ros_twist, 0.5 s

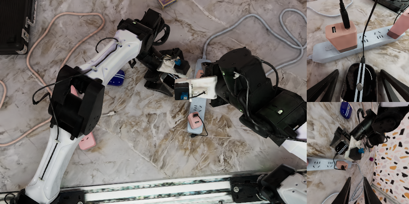R 295 -140 185, 64 27 -72, 74 2 67, 27. L 333 -85 14, -44 -64 -63, -83 55 2, 93. Camera 73 13 813, 24 -3 -97, -9 -100 1

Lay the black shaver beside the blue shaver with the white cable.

right_twist: {linear: {x: 0.000, y: 0.000, z: 0.000}, angular: {x: 0.00, y: 0.00, z: 0.00}}
right_gripper: {position: 0.028}
left_twist: {linear: {x: 0.000, y: 0.000, z: 0.000}, angular: {x: -0.01, y: 0.01, z: -0.01}}
left_gripper: {position: 0.032}
